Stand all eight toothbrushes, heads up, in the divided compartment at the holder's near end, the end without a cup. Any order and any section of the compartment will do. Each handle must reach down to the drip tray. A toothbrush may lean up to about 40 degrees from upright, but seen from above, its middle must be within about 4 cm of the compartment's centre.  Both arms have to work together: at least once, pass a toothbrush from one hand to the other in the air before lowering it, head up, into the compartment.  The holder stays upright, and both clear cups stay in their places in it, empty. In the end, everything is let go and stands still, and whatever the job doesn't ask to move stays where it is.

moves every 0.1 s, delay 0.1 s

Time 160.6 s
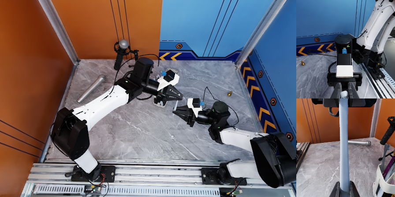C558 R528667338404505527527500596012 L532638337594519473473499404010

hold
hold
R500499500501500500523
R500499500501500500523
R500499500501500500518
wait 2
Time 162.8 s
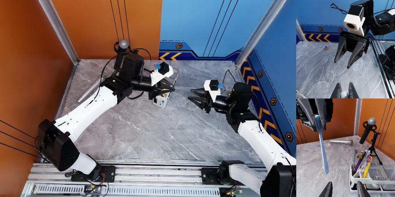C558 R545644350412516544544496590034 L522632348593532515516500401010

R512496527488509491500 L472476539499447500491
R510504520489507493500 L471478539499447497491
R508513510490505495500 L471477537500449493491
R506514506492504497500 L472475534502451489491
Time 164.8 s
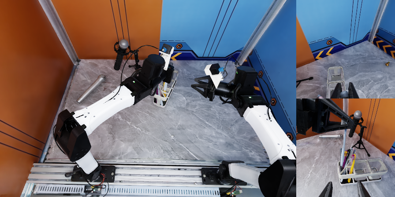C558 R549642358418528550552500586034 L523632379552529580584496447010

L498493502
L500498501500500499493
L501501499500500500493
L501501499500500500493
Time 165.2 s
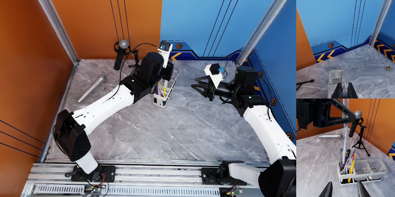C558 R549642358418528550552500586034 L522629380551527582585495448008

hold
L501502499
L501502499
L501502499
L501502499
L501502499
L500502499
L501502500501500499493
L502502501502500498493
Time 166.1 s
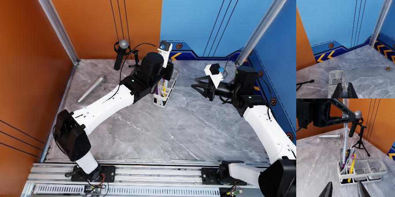C558 R549642358418528550552500586034 L522629380551526582585495448008

L502512501502500498493
L502522500
L501530499
L501529498
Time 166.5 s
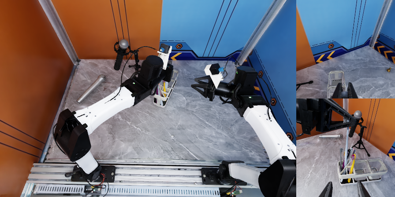C558 R549642358418528550552500586034 L523633380551524582586494448008

L501527498
L502526498
L503527497502500498493
L504529497502500498493
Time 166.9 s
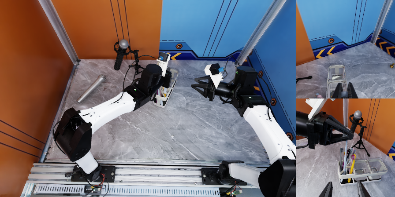C558 R549642358418528550552500586034 L522643380551524583586494449008

L504534497
L504537497501501498493
L502538498499501497493
L500536499498501497493
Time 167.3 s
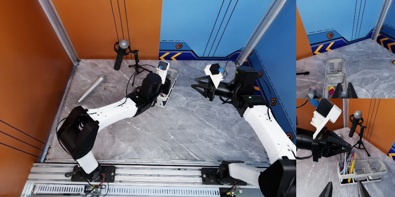C558 R549642358418528550552500586034 L522654379551524583586494449008

L498531501497501496493
L496527503497501495493
L496521502497502496493
L495516503497501496493
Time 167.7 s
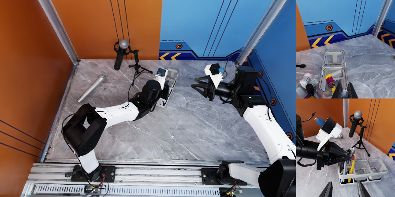C558 R549642358418528550552500586034 L521665379551526582586490449008

L497510502498501498493
L499507500
L500507499
L500508499
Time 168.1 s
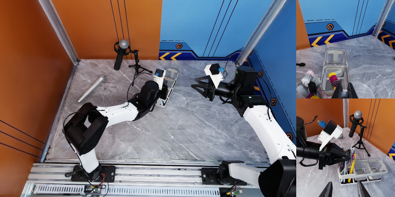C558 R549642358418528550552500586034 L521665379551524582586488450008

L499509499
L499509499
L499508499
L499506499
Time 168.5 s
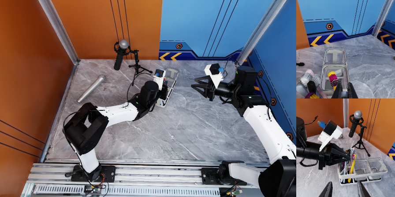C558 R549642358418528550552500586034 L521666379552525582585488449008

L500503499
hold
hold
hold
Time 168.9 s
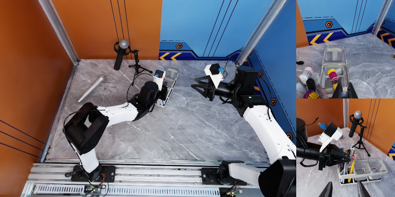C558 R549642358418528550552500586034 L521667379553526581585488449008

L500502500
L500505500
L500505500500500500520
L500503500500500500520
L500499501501500499516
L500497501
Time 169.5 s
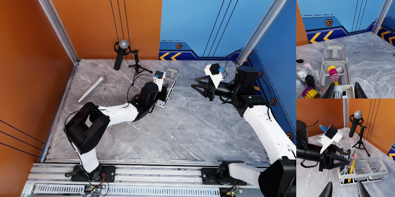C558 R549642358418528550552500586034 L521669379552527581585488449026

L500497501
hold
hold
L499499500
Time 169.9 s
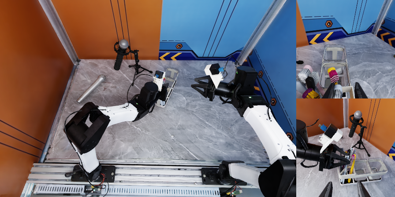C558 R549642358418528550552500586034 L521668379553526581585488449027

L499496499
L498492498
L496480495
L494468492
L488454483502500498500
